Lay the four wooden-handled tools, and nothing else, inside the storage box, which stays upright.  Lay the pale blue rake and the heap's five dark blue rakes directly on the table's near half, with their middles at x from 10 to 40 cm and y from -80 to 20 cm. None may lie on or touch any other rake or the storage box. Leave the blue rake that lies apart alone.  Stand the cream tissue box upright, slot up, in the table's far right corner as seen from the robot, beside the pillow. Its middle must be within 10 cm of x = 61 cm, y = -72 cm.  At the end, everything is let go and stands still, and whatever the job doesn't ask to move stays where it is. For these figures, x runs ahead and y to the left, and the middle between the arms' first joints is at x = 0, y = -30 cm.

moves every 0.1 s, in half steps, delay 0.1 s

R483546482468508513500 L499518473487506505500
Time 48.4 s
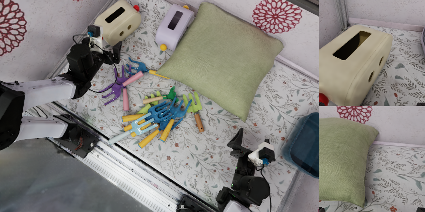C578 R585656256541515590591499459088 L450657352529533590595499469087

R465592462436516528500 L499536444472512511500
R428574448413520529487 L494540394458520519492
R405554438398522526487 L490538357448528522492
R376514449396518527483 L488528329445534525489
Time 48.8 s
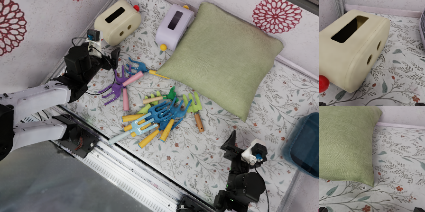C578 R577660255540534585591497458079 L449659344531543585594499466082

R347482454394514531490 L483532315442536532493
R329464454393516534484 L482532309444538535490
R321450452393520534489 L484520313448538538493
R315460449390524540484 L477506325458536539490
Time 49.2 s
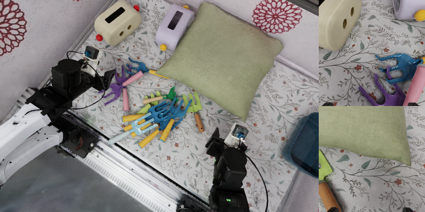C578 R552652260529569567593496465056 L449656315541563566585500447067

R312476443387526544490 L470500336464530543493
R318490456394530544484 L464504347471526543490
R329500466406530545489 L460502356476522543493
R379526471427528533489 L468502354476522536489
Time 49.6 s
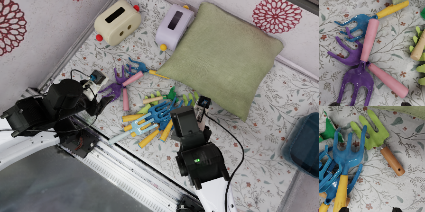C578 R522646265514593534593500464038 L451653292545576547569504427056

R414540476444524522494 L476498356476520531493
R458554473460518510500 L485502360476514527490
R482556476475512505500 L492504370478506526493
R495536478485508501500 L507518400481496515493
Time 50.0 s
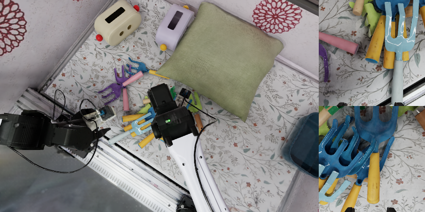C578 R509653266504599510589501455030 L452654263542588524544504410043

R498522483491504500500 L520528425481492508500
R497508490496502500500 L517540473490486503500
R499506489 L511550499496490502500
R499506487495502498500 L500538509499494503500
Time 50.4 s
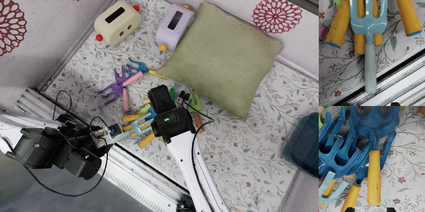C578 R508656265503600508588501453030 L454660252534592518543502410038

R501504486492502498500 L501518506
R499502487495502498500 L504500503
R502502487495502498500
R502502492 L497498504
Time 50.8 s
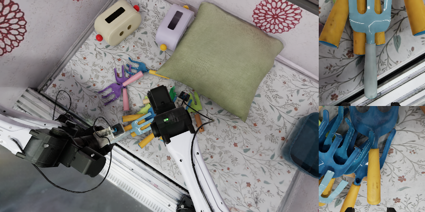C578 R508656264503600507588500453030 L455663253533593518545501411038

R502502495 L496498505
R503502496 L496500505
L496500505
L496498505
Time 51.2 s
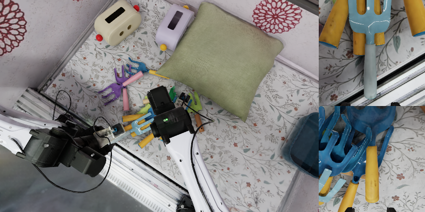C578 R508656263504600505588499452030 L455663253534592518545501411038

L496500505
L496500502
hold
hold
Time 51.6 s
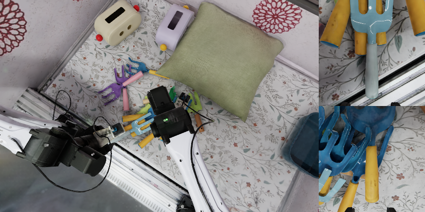C578 R508656263504600505588499452030 L454663253533593519545502411038

hold
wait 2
R495520512505498502500 L520514496498500492500
R492540523509498504500 L539528492496500484500
R494568522509498504500 L550558495496502484500
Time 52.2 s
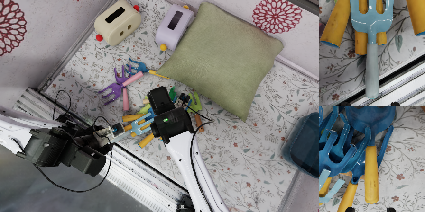C578 R508658263504600505588499452030 L455664253533592518545501411038

R493584524509498504500 L556578499498502483500
R495582521508498502500 L552574503498502488500
R496572523508498502500 L548564501499504489500
R495554523508498502500 L546546500499504489500
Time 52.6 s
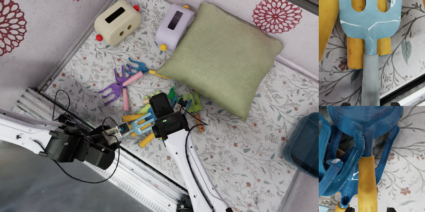C578 R509672262504600503588498452030 L458677255534592520546502411038

R495542523508498502500 L540540498497506490500
R496534518505498502500 L529534503497504495500
R500530512 L518532504499504498500
R500520509503498501470 L513522499499504498462
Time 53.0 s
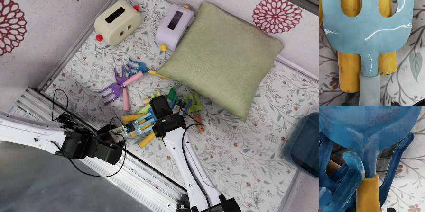C578 R509679263504600504588498452030 L461684256534592520546503411038

R500516504502498499470 L508516498499504498462
R502512499499498498478 L508508498496502497480
R503512501500498500478 L505508497497502499480
R503512501500498500478 L505508497497502499479
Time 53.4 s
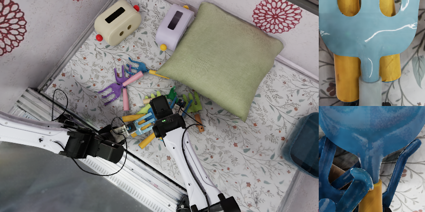C578 R509680264504600505588499452023 L462686257534592521545503411022

R503512501 L505508497
R515500490496498497490 L491494500498502505490
R530486479494498497490 L478478505502502512490
R531460474491496496490 L473448505503502514490
R533434468488498495490 L475420505502500512490
R524402473491498496490 L490390503500500504490
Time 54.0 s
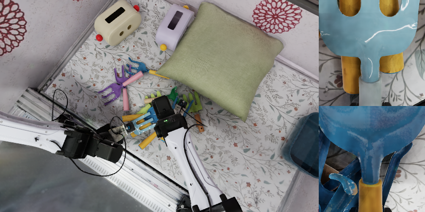C578 R511679262505600502588496453023 L460680257531593521544505410022

R513374486 L498374501498500501490
R501370511509498504490 L504388500499500498490
R496378523516498505490 L510408497498500496490
R501414513514498504490 L500450500
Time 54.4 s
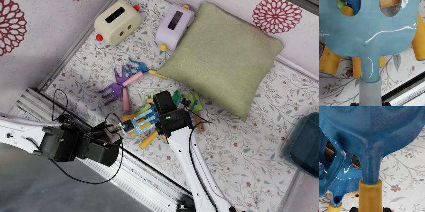C578 R512667261506600500588495453023 L463663256535592519545502411022

R503442505509498504490 L496476500
R504460498505498502484 L494490501
R503462505508498502484 L500490500
R502462508510498501485 L504490498
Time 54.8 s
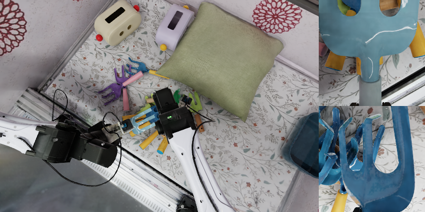C578 R512663262505600500588496453016 L462660256533592520545503411022

R502462508511498503490 L506488499
R503464510511498503490 L506488499
R502472508510498501490 L506490499
R501486506 L504496498
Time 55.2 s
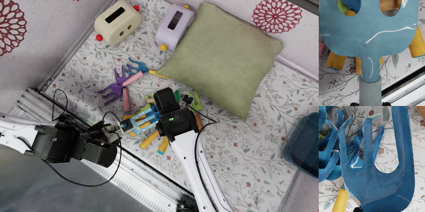C578 R512659262504600503588498453016 L462659256534592519545502411022

hold
R501506502
R500506500
R500506500
R500506500
R501506502
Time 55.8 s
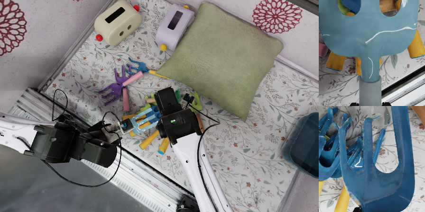C578 R512658263503600505589500453016 L463659256534592519545502411022

R501506502
R500506500
R500504500
R500506500
R521504505507504501490
R539502508518506499490
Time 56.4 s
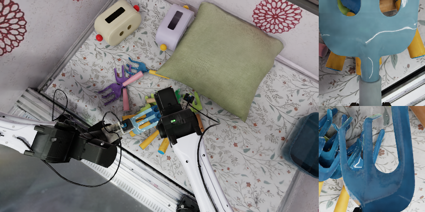C578 R512658263504600506589499453016 L463659256534592519545502411022

R579498495530510500490 L521498488497508499490
R614482488542514502490 L543498474495516498490
R641472478550516500490 L578496455495532503490
R652470478555514497490 L604494441493544504490
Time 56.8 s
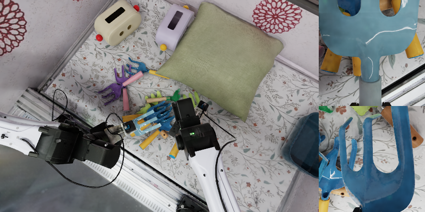C578 R529660257505599516584505445016 L466659254532593517539503408022

R650478477554510498490 L628494430495556507490
R647482477554508498490 L638496427494564510490
R643480481554504498490 L638496427495568512490
R638478486556498499490 L632498428494570515490
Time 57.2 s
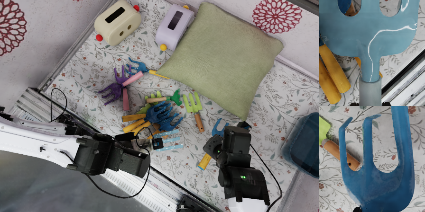C578 R554658249510593534576515437016 L484660244527596508517503401022

R642478488557496492490 L632498428496570514490
R649482489555496484490 L631500431497572515490
R616514500546492479490 L614522442501564513490
R586542512538488477490 L595544453502558512490
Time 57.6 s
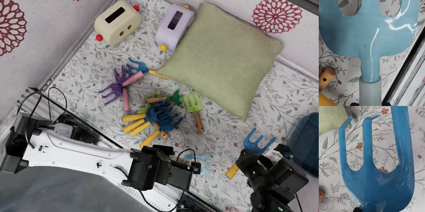C578 R583660238521583552566527430016 L513659232524597497480502402022

R534574525525484484490 L558576468501540506490
R510588526519484492490 L540596478500528500490
R502564529517486493490 L514604488497516499490
R505540529517490493490 L502608492498510501490
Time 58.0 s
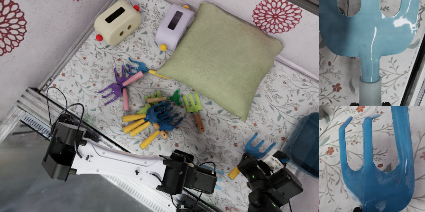C578 R585677236519583553569527433016 L520670229520598496466503406022

R504522528517492493490 L497592495496506502490
R500522521514494497490 L499572494
R495514516511494499490 L499554494496504502490
R495502516511494499490 L494548494
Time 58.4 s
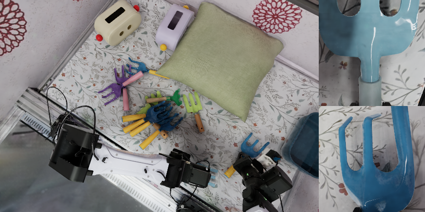C578 R585684236519582553570527434016 L519682229518598496464503407022

R499490519512494498490 L493540495
R499488519512494498490 L489534497498502505490
R497490515511494499490 L491524496498502505490
R495492516512494500490 L493520495
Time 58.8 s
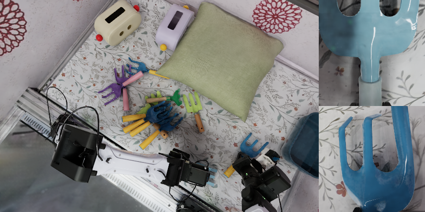C578 R585685237519582554570527434016 L519685229519598496464503407022

R496492514509494500490 L493518495
R496496509507496501490 L493518495
R498498505 L494516497
L495512498
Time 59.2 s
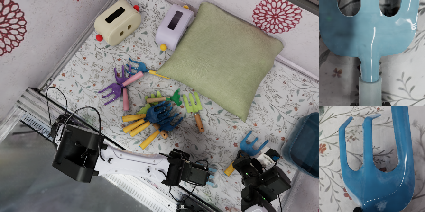C578 R585684239518579558571530437016 L519686229518598495464502407022

L495508498
L495504498
L496502500
hold
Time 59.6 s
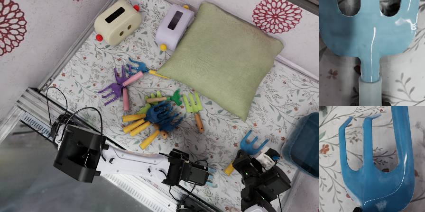C578 R585683239518579559572531438016 L519687228517598495463501407022

hold
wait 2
R499502498498500501520 L502500499500500500520
R499504498498500501520 L500502500500500500520
R499504498498500501517 L500502500500500500517
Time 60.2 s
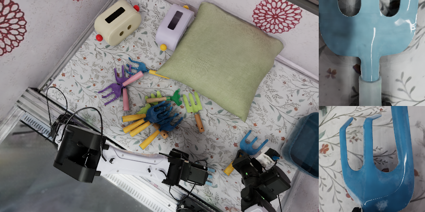C578 R585684239517579559572531438026 L518687228517598495463501407032

hold
R486492483494500506500 L489484504501500506500
R472484465489500513500 L477466508503500510500
R462448448485500515500 L474422507504500511500
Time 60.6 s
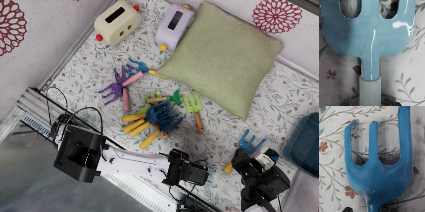C578 R584684238516580558572531437034 L518687229516599495463501407040

R462416439485500515500 L480380504502500508500
R465384462489490504500 L493340508501496493500
R461372483491478496500 L493322513499490482500
R435412519479456491500 L452352542500470475500
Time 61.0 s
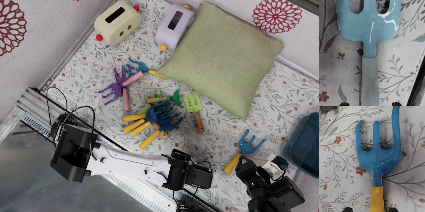C578 R582669233517581556572529437034 L517675229514599495463501407040

R411452546467440486500 L416390571503450471500
R396486564458430486500 L368438600505434477493
R401496565456432483500 L357460610507426480493
R412490564457434480505 L368466609504422475493
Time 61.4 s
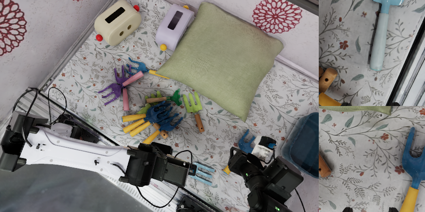C578 R567659244503587550591518463034 L500661237523597500482504402036

R415486565461432478505 L377468604504422470500
R417480577467430477505 L379468600502422470495
R417480586471430477500 L379470596502422470500
R429500575476440481500 L406488586499432473500
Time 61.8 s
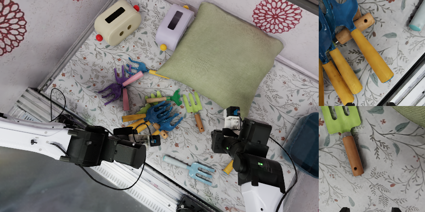C578 R551658260494594534600507500040 L478657252533594510517505402029

R442522557478452485500 L426512577498440480500
R470544524482472487500 L462536560501458490500
R488552507486486492500 L489548542504474498500
R500532500494494494500 L509528525503486496500
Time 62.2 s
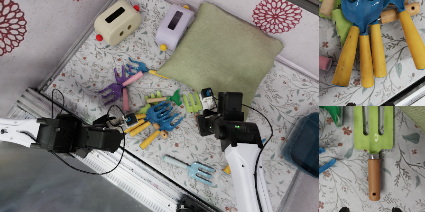C578 R541662270491597524597503525041 L466661262536592518541501409028

R503516501497498495500 L516508516502492492500
R503508496 L516492512503494489500
R503506496 L510490510504494491500
R502506495 L504492511503494494500
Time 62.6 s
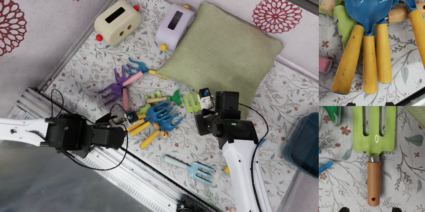C578 R542664271492597523597502526041 L467664263536592519544501410028

R501506493 L501492511504494495500
R501504493 L501492511504496495500
R502502495 L500494509
R502502495 L501496506
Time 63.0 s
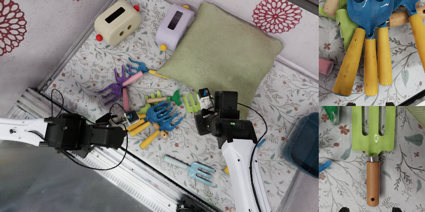C578 R542665271493597523596500526041 L467663264537591520545502411028

R500502496
hold
hold
hold
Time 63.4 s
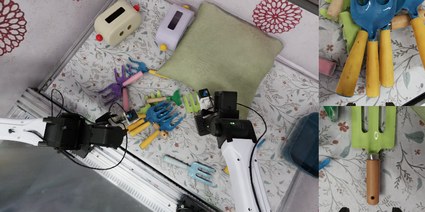C578 R542665270494598521596500526041 L467663264538590521545502411028

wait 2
R500512521510500501500 L516510500497500495500
R501528538519500501500 L534520500497500490500
R502562540520500503500 L548544504499502489500
R503590535517500502500 L555560504499504489500
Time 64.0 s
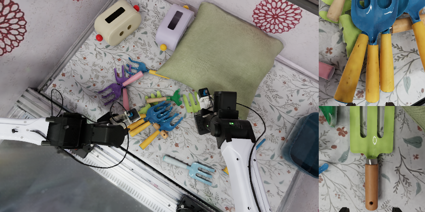C578 R542667272494597525596499526041 L469665265539589522547501412028

R501590527511500503500 L549566507498504492495
R499574528508500502500 L546562505499506494495
R497552531511500503500 L540548503498506492500
R497542527508500502500 L537538500499508494500
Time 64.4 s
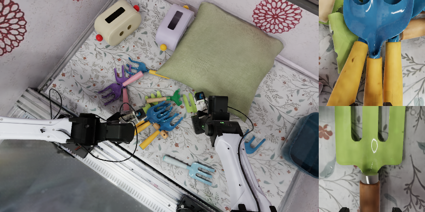C578 R542683274494597525596499526041 L473678268537590523548502412024

R495538516506500503500 L530532502497506495500
R494536510502502504500 L526530502498506496500
R494526506502502504460 L516530500497506499500
R495516503502502504460 L508528498499506503500
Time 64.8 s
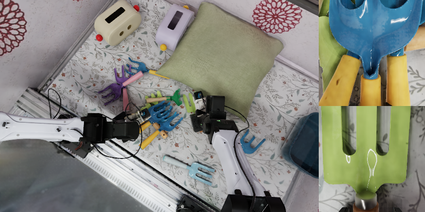C578 R541687276493596526596500527021 L477683269539589522548501412024

R496512502501502502480 L504522498499506503477
R500512500501502502479 L501516497497506504477
R502512499501502502479 L498514496497506504479
R502512499 L495514496498506505479
